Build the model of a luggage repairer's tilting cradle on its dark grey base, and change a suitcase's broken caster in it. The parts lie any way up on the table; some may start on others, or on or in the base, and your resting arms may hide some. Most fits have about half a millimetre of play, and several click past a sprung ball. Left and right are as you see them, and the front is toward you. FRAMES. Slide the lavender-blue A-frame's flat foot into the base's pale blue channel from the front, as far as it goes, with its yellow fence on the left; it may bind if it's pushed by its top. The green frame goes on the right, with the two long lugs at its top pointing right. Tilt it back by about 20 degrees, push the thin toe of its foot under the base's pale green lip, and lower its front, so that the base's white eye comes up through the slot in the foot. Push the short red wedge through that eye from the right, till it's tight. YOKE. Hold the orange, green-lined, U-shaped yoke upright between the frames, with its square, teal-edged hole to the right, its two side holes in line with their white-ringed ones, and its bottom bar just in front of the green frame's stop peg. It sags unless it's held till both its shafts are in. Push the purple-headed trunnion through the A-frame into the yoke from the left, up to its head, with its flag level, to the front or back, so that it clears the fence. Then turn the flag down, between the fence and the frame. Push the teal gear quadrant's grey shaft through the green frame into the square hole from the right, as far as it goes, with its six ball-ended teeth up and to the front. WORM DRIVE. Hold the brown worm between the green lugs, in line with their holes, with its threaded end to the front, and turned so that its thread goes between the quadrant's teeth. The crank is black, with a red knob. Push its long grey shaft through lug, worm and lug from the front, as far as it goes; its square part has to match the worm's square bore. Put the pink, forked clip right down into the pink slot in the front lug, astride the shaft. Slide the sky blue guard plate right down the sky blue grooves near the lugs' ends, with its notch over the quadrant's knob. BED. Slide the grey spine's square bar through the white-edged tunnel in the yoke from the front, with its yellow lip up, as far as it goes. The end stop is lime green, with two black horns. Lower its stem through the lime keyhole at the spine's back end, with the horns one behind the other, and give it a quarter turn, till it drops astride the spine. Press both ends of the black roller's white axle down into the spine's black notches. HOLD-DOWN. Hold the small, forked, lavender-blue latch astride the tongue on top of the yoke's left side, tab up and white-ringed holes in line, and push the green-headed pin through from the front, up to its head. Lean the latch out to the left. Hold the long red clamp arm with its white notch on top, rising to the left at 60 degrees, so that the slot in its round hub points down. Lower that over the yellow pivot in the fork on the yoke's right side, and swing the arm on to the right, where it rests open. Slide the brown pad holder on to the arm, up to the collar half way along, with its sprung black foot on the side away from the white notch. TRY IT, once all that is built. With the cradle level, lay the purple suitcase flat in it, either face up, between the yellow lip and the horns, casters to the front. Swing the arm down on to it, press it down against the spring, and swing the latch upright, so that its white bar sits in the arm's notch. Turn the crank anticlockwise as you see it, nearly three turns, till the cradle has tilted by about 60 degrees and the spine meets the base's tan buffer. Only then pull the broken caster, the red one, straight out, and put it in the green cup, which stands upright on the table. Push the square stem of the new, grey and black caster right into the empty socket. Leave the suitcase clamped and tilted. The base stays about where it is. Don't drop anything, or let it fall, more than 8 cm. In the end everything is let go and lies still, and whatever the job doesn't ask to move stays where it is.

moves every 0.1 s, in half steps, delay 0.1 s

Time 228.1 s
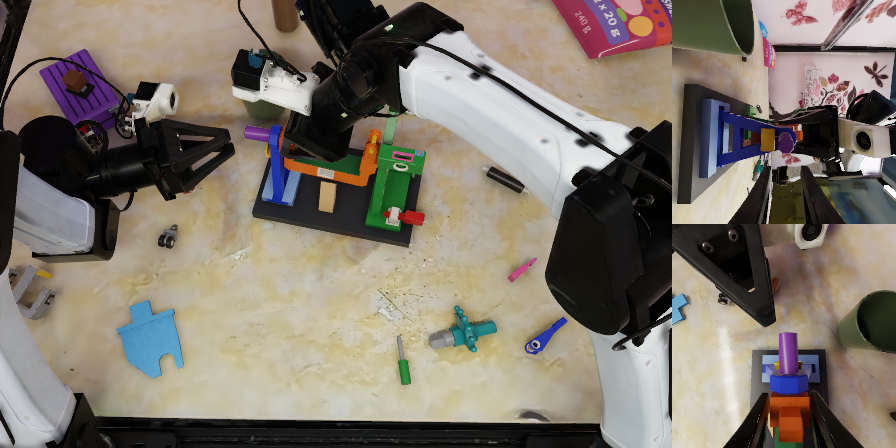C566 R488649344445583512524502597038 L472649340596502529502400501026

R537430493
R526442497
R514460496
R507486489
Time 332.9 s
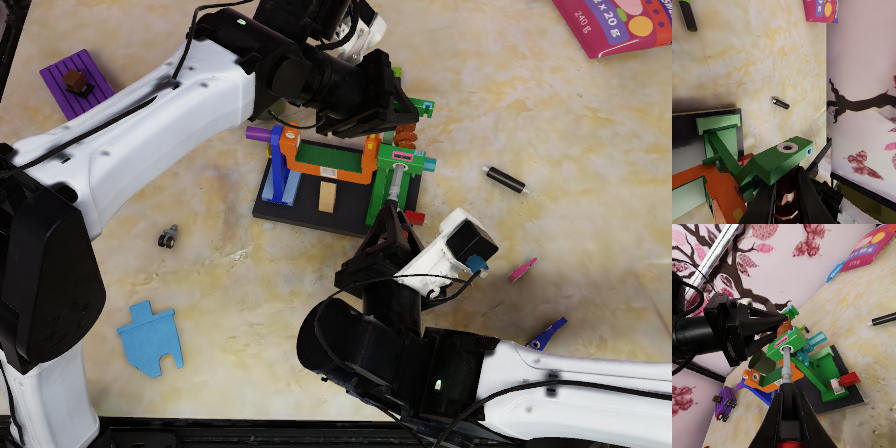C566 R520638312508520598571567480015 L527640340573567512568428486017

hold
hold
hold
L500500502500500500514
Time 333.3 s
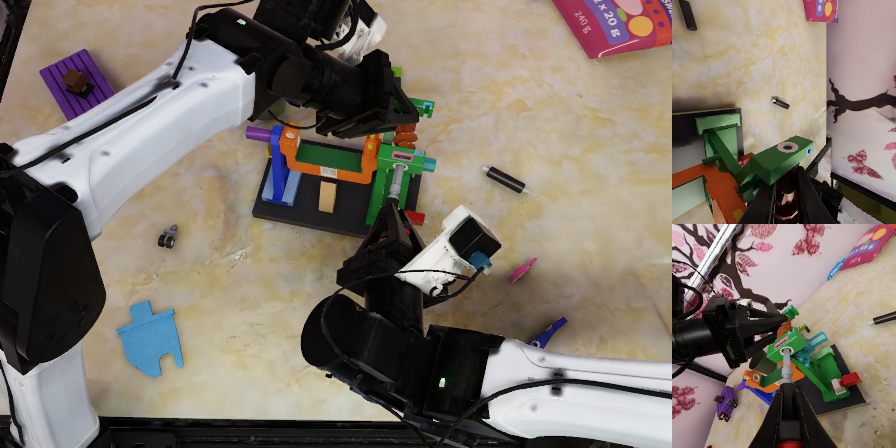C566 R521638312507520598570568480015 L527640340573567512568428486017

L500500502500500500506
L500500502500500500505
hold
L501498506
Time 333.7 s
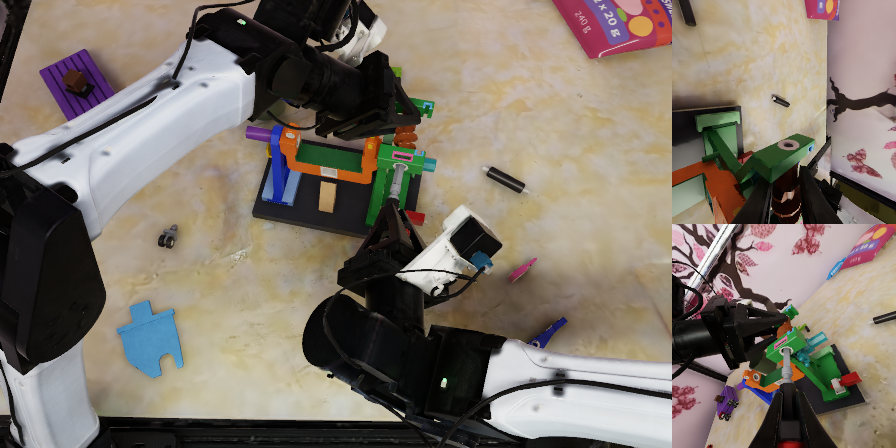C566 R521638312507520598570568480015 L526640339573567511568428486024

L501498506
L501498506
L502498504
L502498504
L502500504
L501500506
L501500506
L501500504
hold
L500504502
L498504502
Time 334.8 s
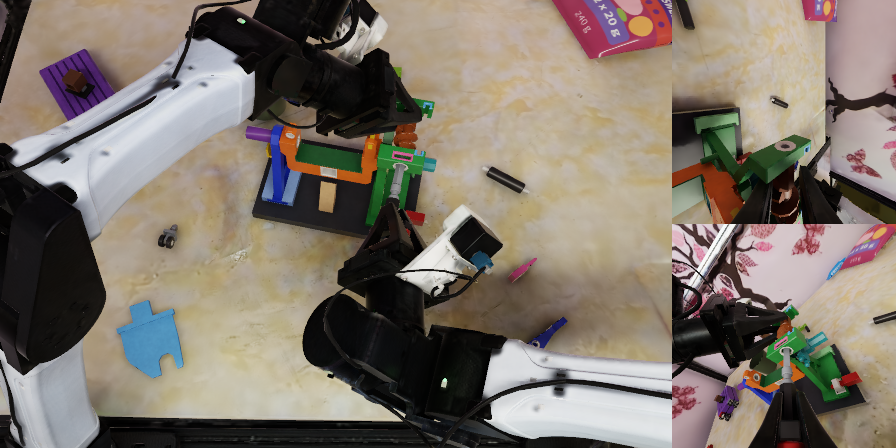C566 R521638312507520598570569481015 L527640340574567511568428486024

L498504502
L498504500
L500504500
L500504500
L498504500
L500504500
L500504500
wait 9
R499498506
R498498512
R497498510500498500490
R498498516
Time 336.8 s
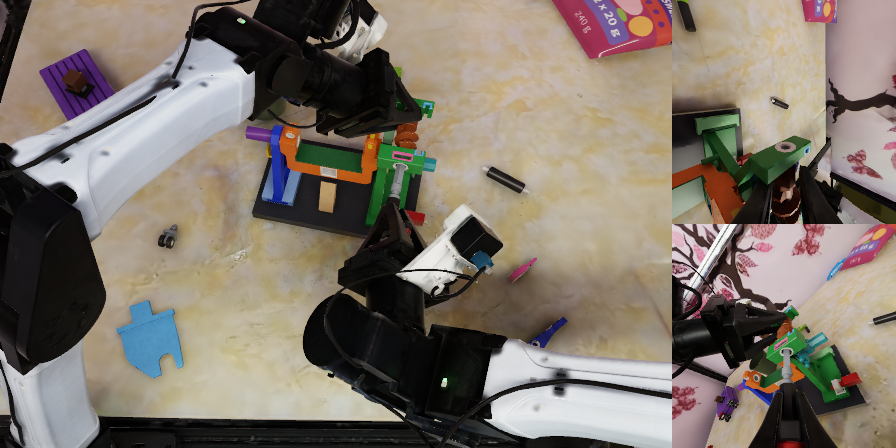C566 R521638312508520598570568480015 L527640340574567512568428486024

R498498518
R499500522
R499500522
R499500522
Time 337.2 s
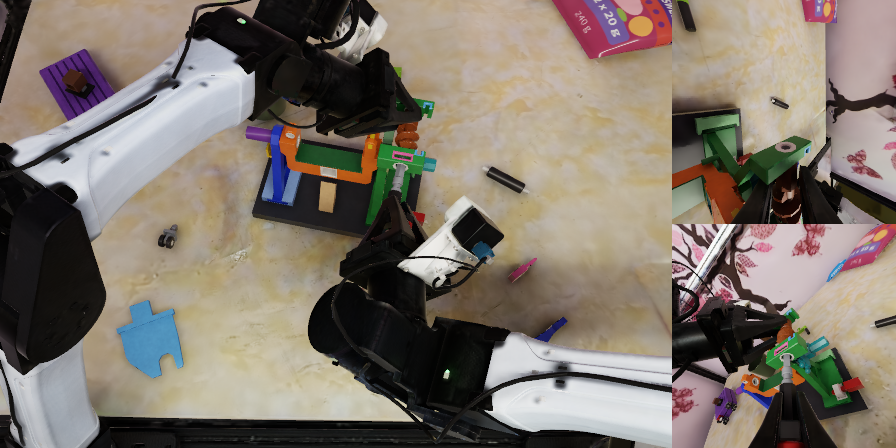C566 R522638314508521598571568480015 L527640340574567512568428486024

R499500522
R499500520
R498502518
R498502518
